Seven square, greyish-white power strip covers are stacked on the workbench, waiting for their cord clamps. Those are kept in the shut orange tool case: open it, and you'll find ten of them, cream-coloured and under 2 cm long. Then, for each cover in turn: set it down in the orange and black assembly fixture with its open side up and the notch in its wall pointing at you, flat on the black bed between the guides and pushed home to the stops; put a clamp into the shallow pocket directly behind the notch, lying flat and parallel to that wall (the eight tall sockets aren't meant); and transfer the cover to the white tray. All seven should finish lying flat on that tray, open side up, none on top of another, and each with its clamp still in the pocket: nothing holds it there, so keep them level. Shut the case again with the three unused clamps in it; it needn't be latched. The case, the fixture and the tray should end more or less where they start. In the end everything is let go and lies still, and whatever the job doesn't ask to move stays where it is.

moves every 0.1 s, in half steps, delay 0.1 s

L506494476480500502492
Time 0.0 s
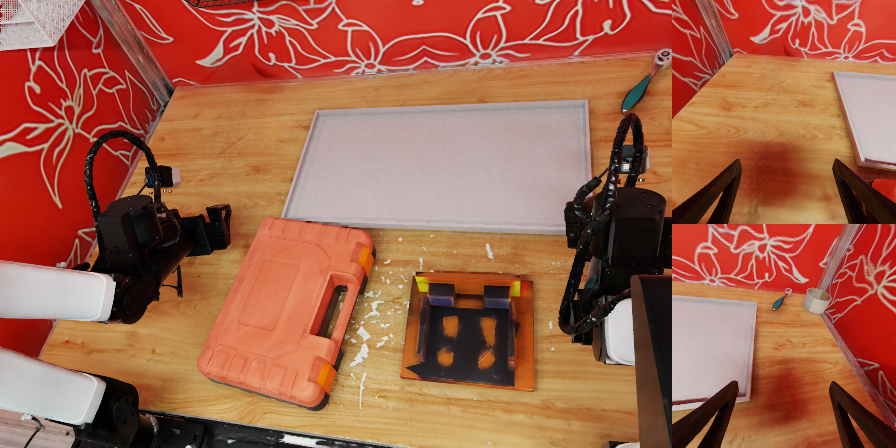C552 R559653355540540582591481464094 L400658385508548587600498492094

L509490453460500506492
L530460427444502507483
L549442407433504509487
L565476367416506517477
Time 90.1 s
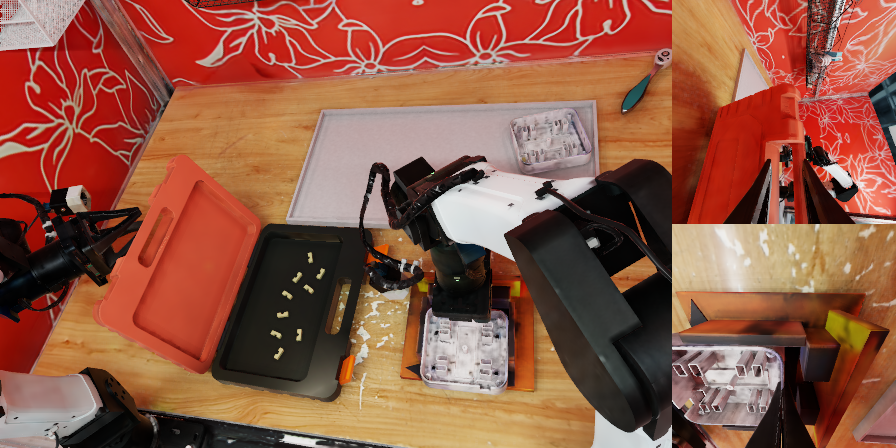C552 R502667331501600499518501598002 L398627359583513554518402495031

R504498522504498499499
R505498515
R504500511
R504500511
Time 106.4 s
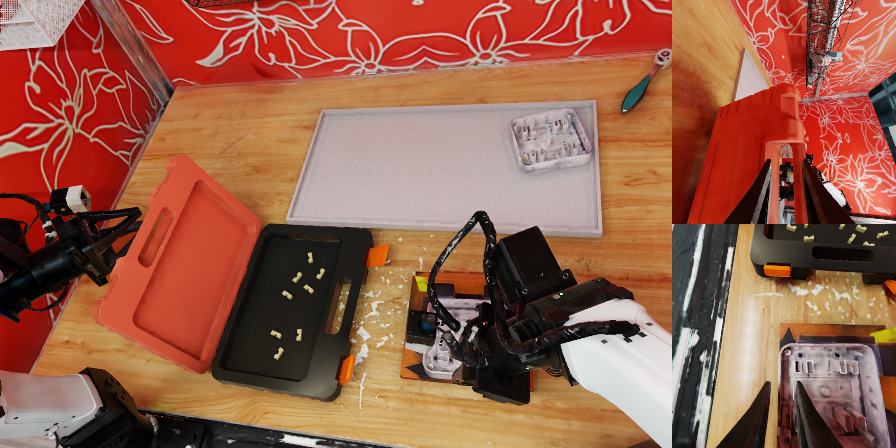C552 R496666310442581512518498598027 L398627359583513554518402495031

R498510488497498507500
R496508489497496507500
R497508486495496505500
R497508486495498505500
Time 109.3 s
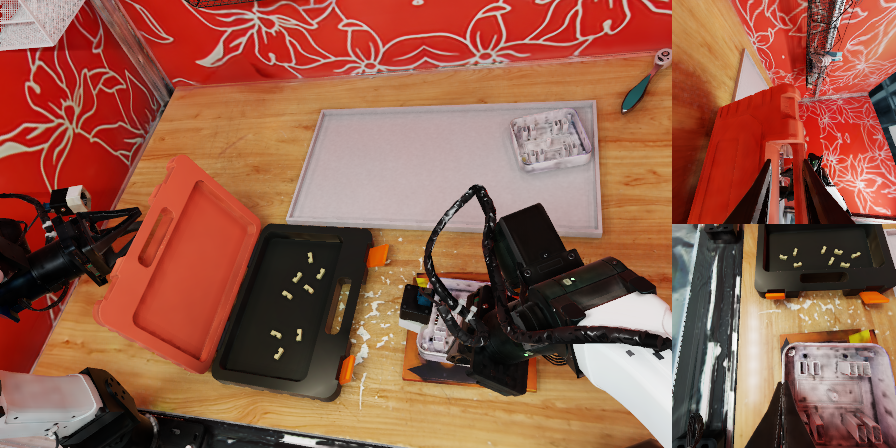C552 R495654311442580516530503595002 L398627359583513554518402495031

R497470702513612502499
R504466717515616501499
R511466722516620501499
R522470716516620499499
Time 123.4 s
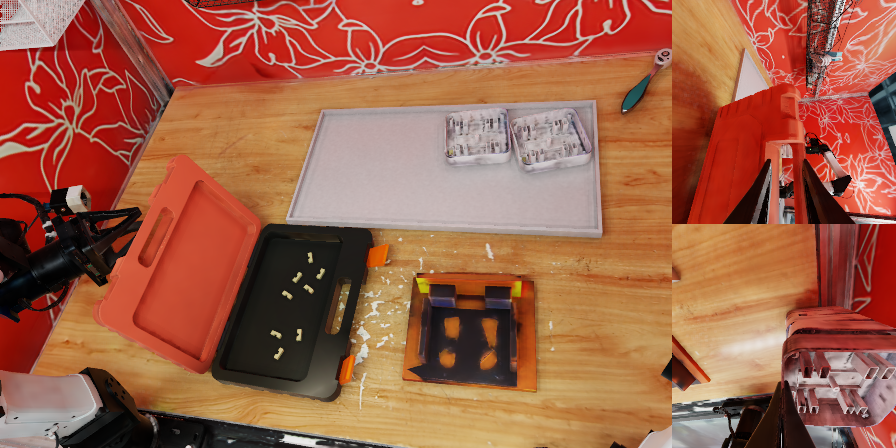C552 R581644316499600498593500462002 L398627359583513554518402495031

R355466500504410499499
R330476495504402499499
R324490486504398499499
R331502479504398499499
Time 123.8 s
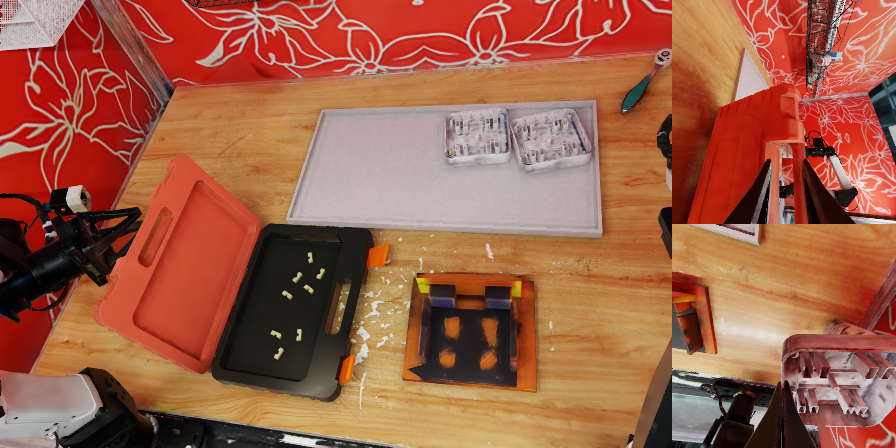C552 R558640319501600500600499508002 L398627359583513554518402495031

R340516452504400501499
R348526434504400501499
R352534423507400503499
R353536427509398504499
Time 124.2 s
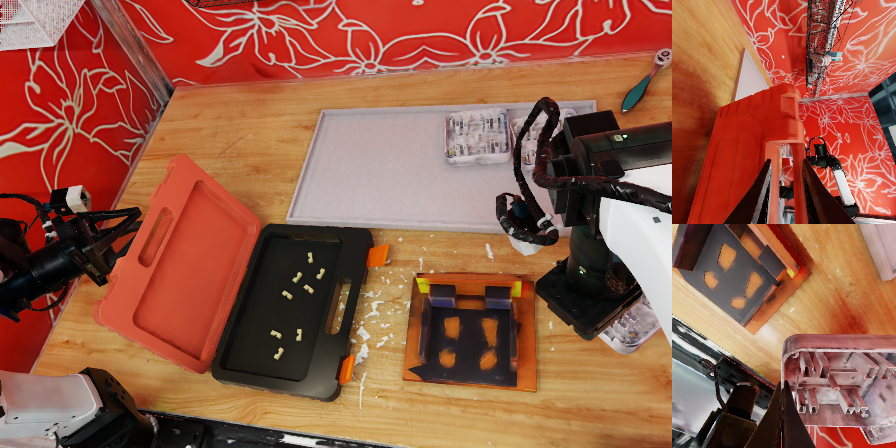C552 R530644310500600500578500563002 L398627359583513554518402495031

R365536437509406504499
R376534449507416507499
R404528470507444507499
R427524484507464507499
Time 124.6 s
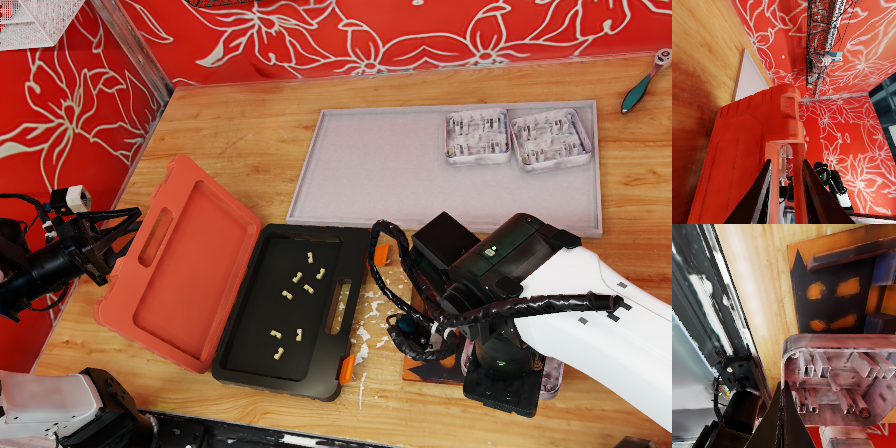C552 R507651298499600500531500595002 L398627359583513554518402495031

R442524497505486505499
R447524500505498505499
R455524501503500504499
R465524499502500502499
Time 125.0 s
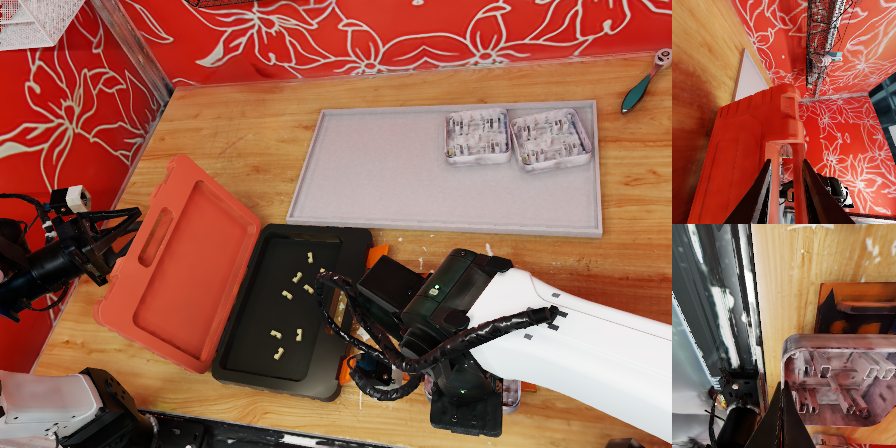C552 R498656295499600500518500598002 L398627359583513554518402495031

R478514500
R486506503
R493500505
R497498505
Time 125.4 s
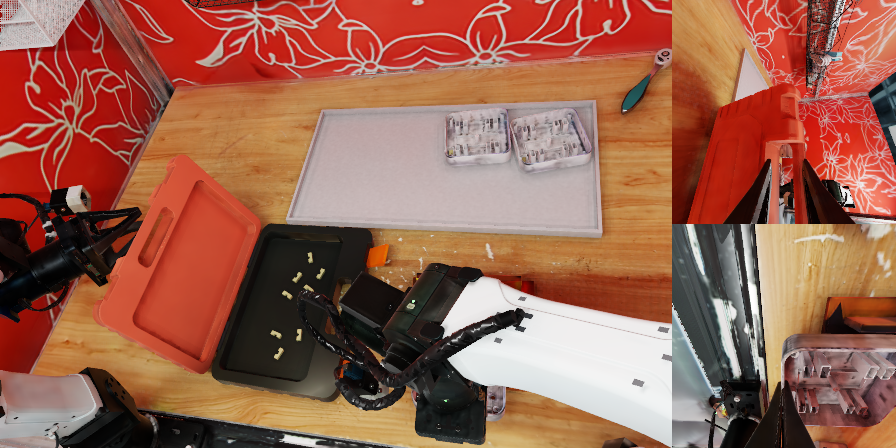C552 R495658295499600500518500598002 L398627359583513554518402495031

R499498504
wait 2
R500506500503498504499
R501514496503496505499
R509514494503496504499
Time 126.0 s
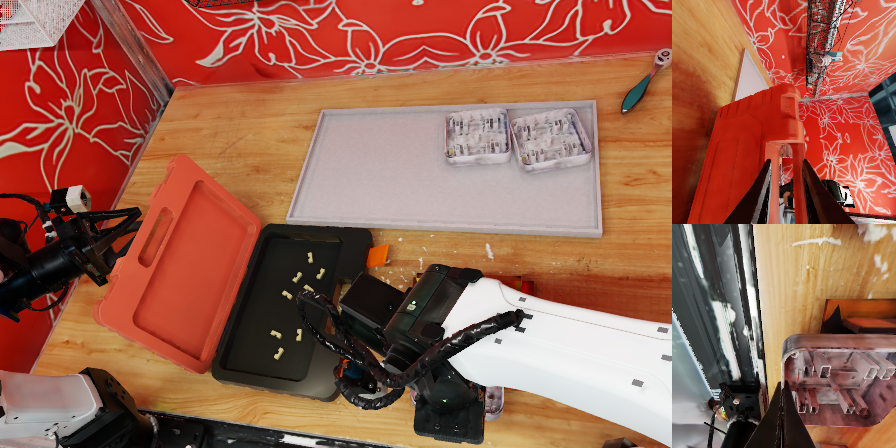C552 R495659295498600500518500598002 L398627359583513554518402495031

R511508496502498502499
R512500500504498497499
R516500499503498495499
R516500499503498493499
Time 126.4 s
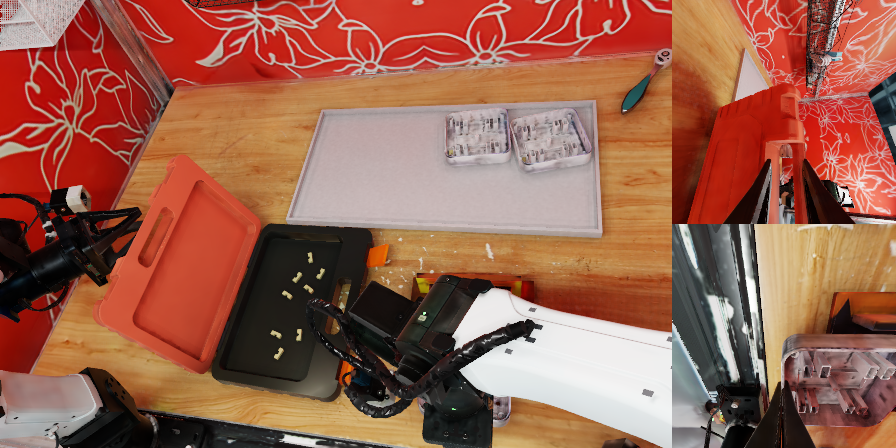C552 R496661293498600500518500598002 L398627359583513554518402495031

R512500500
R511500502
R511502502
R509504502503500493499
R507508505502500491499
R505512503501498494499
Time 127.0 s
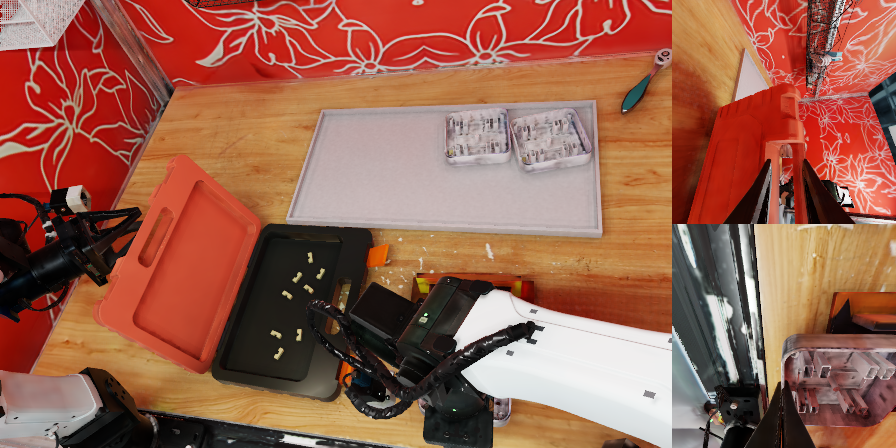C552 R496661294499600501518499598002 L398627359583513554518402495031

R503516504
R499518506
R496518511500496500499
R498516523
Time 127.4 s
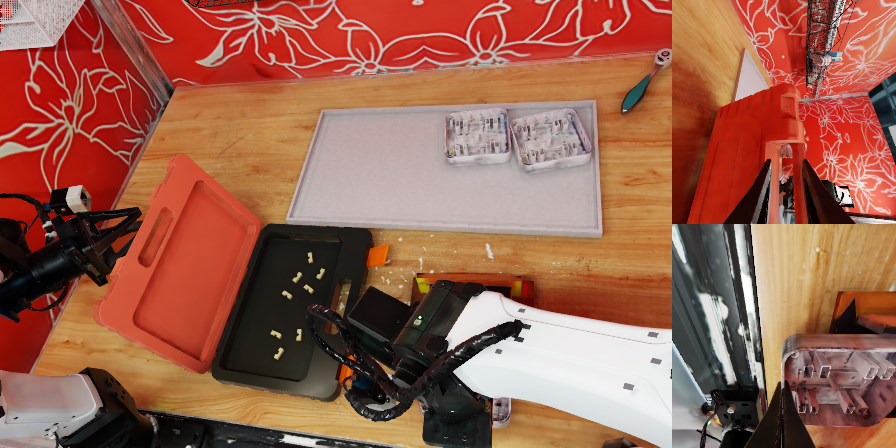C552 R496663294500600500517500598002 L398627359583513554518402495031

R501512535502494498499
R506510550502494498499
R507504558504494499499
R505498566506494501499
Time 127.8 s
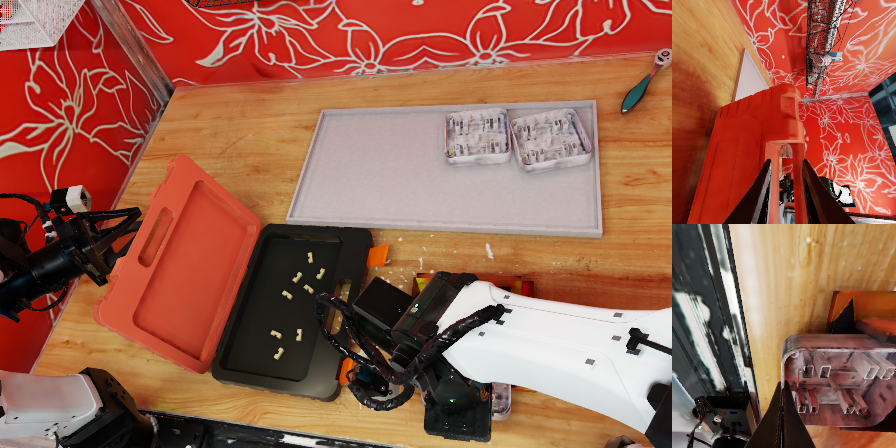C552 R497667298502600499517501598002 L398627359583513554518402495031

R505494568508494500499
R503496558508494498499
R501496549508496498499
R500496529504496499499
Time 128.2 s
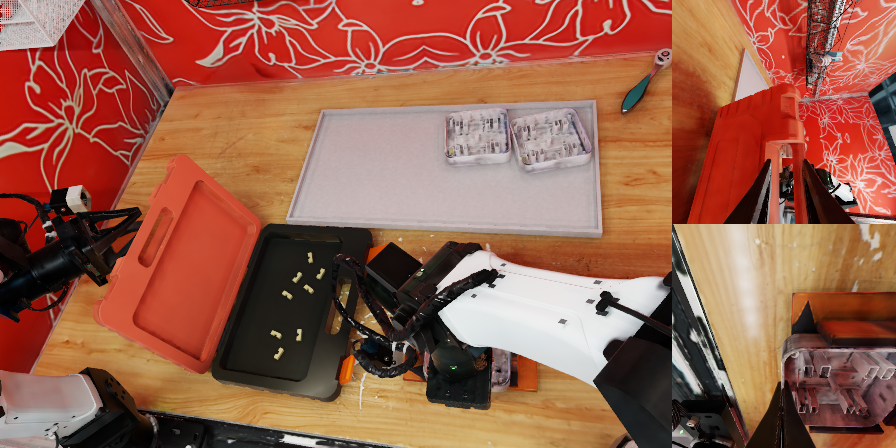C552 R498667306502600501518499598002 L398627359583513554518402495031

R497496517
R498498509500498502499
R497498505498498500499
R499498504
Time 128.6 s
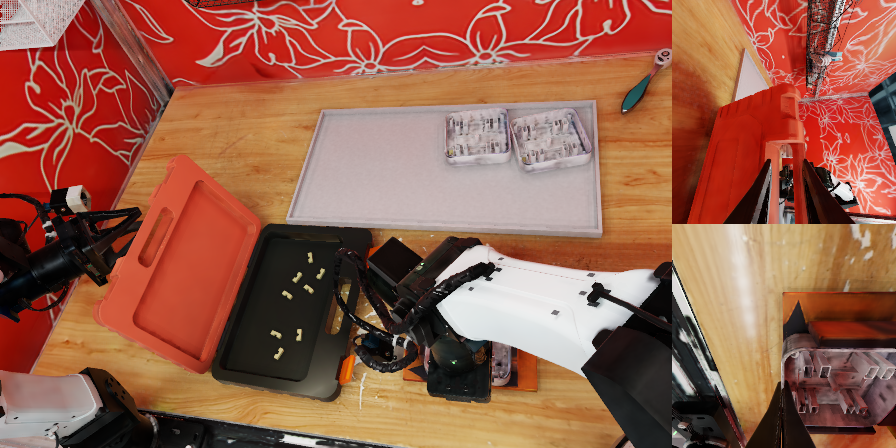C552 R499668307502600501518498598002 L398627359583513554518402495031

R499498504
R497496507
R497496507
R497496507
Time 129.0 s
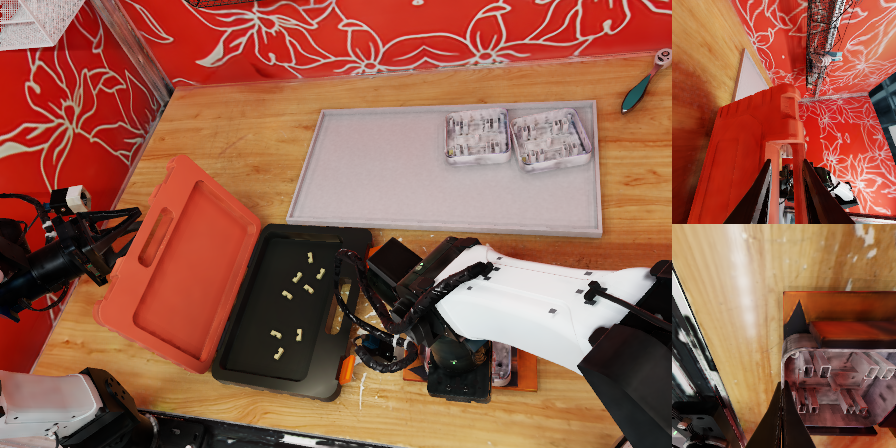C552 R499668307503600501518499598002 L398627359583513554518402495031

R497496507
R496496503
hold
hold
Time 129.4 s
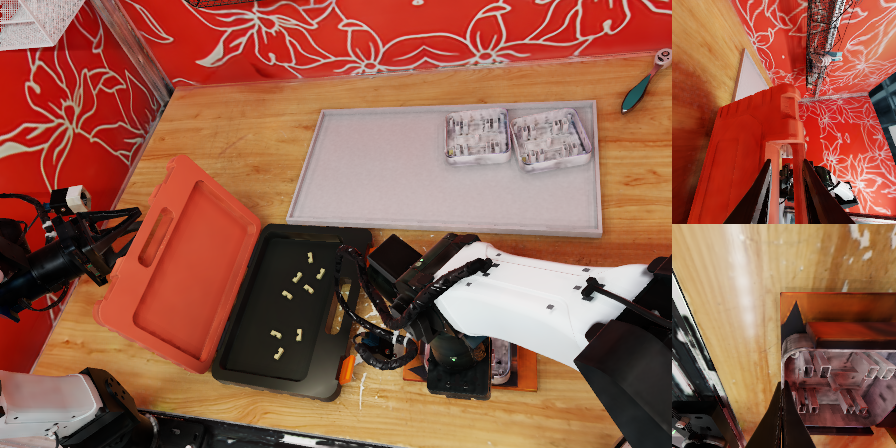C552 R499668308503600501517499599002 L398627359583513554518402495031

hold
R496502503
R495506503503500504499
R496506501500500502514
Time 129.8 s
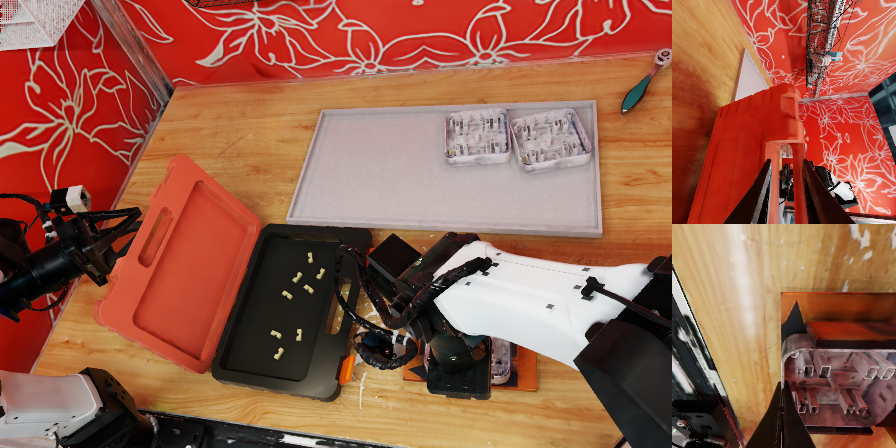C552 R499668308503600500517499599002 L398627359583513554518402495031

R499508496500500502513
R500506492498500500526
R506504487498500498517
R509498484497500496508
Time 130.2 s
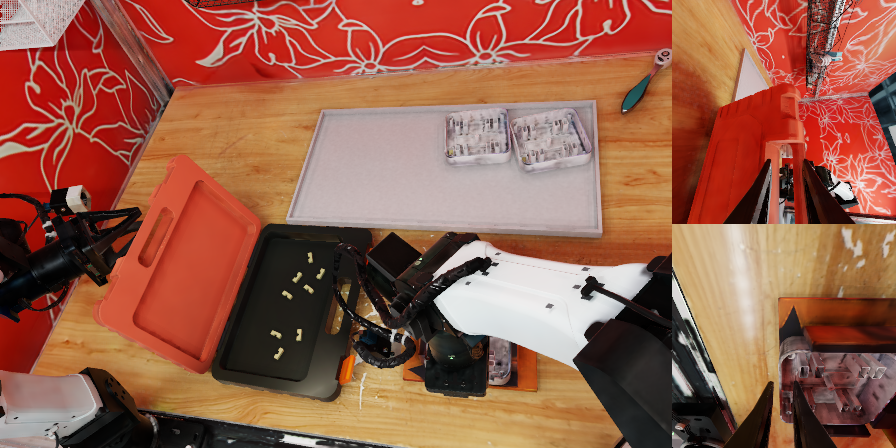C552 R498668309501600501517499599025 L398627359583513554518402495031

R511492484495500495500
R513480483495502495500
R511468484495502497500
R494446491498508502500
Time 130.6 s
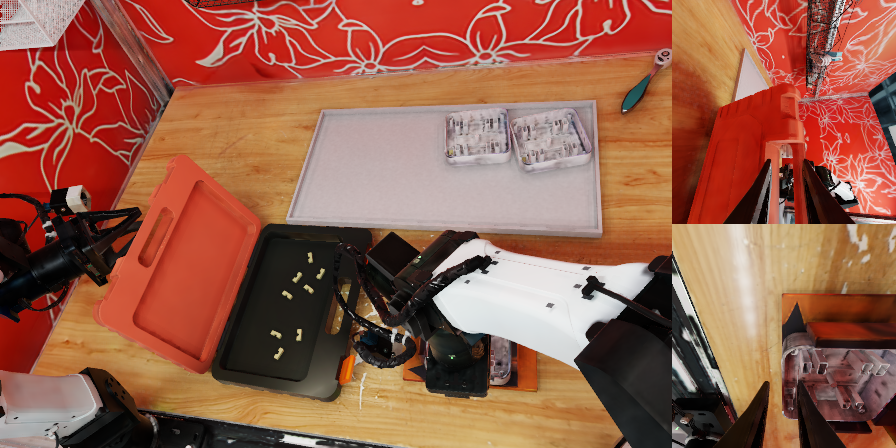C552 R498666308502600500517500599030 L398627359583513554518402495031

R479432496499512506500
R427436521503520516500
R381452538506528521500
R348480546505532524500
